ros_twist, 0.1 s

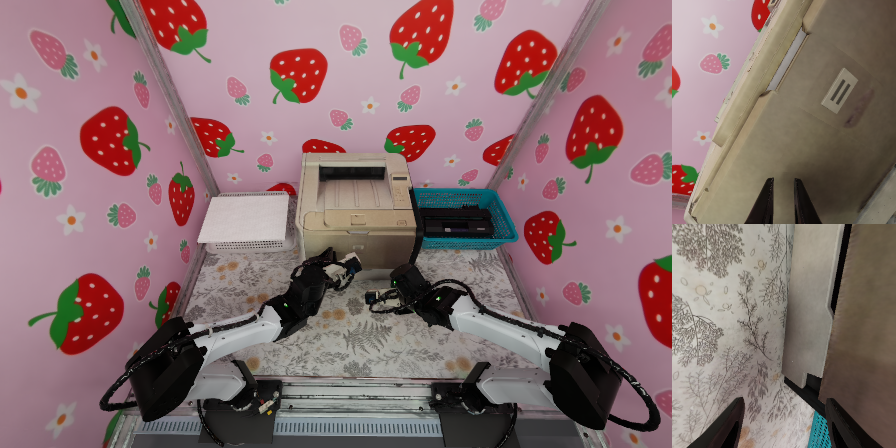R 268 -122 108, 62 15 -77, 77 8 63, 62. L 319 76 220, 94 -27 -19, -31 -50 -81, 15. Camera -127 55 888, 64 1 -77, 1 -100 0

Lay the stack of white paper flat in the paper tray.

right_twist: {linear: {x: -0.024, y: 0.212, z: -0.054}, angular: {x: -0.11, y: -0.31, z: 0.03}}
right_gripper: {position: 0.062}
left_twist: {linear: {x: -0.030, y: 0.205, z: -0.037}, angular: {x: -1.80, y: 0.18, z: 0.41}}
left_gripper: {position: 0.055}
